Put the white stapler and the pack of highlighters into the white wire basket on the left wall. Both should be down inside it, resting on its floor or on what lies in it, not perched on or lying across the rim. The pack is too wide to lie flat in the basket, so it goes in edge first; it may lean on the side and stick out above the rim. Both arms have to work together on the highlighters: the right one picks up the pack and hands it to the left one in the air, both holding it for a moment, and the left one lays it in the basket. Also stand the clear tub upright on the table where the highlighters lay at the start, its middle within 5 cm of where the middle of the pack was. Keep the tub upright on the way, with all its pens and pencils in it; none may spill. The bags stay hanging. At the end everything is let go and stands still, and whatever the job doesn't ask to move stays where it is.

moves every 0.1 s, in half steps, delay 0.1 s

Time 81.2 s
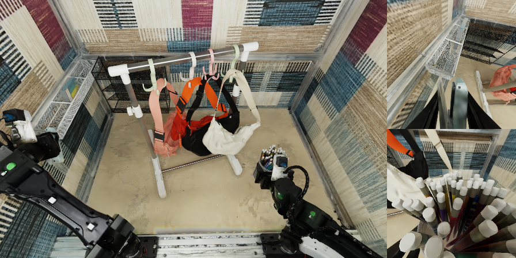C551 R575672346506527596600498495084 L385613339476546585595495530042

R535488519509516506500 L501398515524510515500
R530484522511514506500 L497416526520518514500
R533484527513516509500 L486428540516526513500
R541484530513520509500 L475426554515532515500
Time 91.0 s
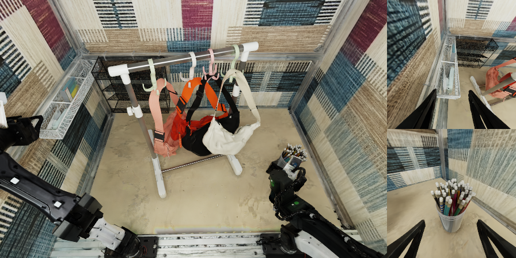C551 R599683350555523581583500444091 L377603346497536593600497504057

hold
hold
hold
hold
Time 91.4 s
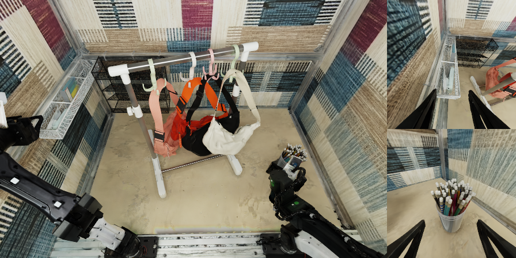C551 R599683350555523581583500444091 L377603346497536593600497504057

hold
hold
hold
hold
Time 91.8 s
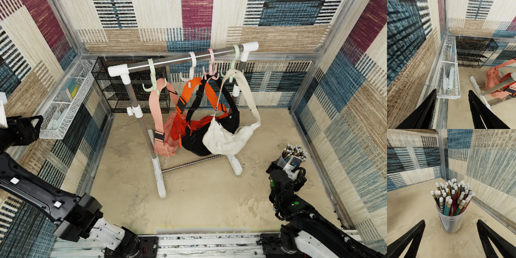C551 R599683350555523581583500444091 L377603346497536593600497504057

done
